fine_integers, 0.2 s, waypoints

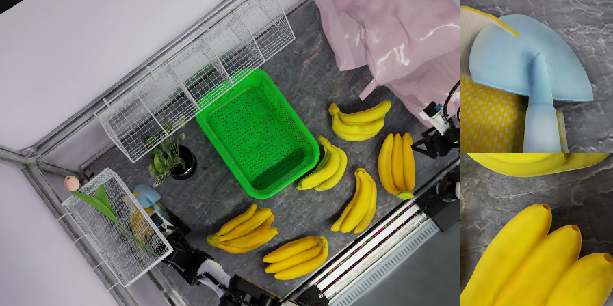R 181 -302 127, 41 43 -81, 5 -89 -45, 67. L 490 448 30, 83 -4 -56, 0 -100 7, 47. Camera 336 292 1587, 12 -9 -99, -62 -78 0
18104,-30155,12732,-26125,624,-5763,6683,48963,44841,3042,27155,474,14475,4704

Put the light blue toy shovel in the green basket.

18402,-29441,17290,-27039,615,-6401,6808,49170,44617,2206,27236,823,14014,4684
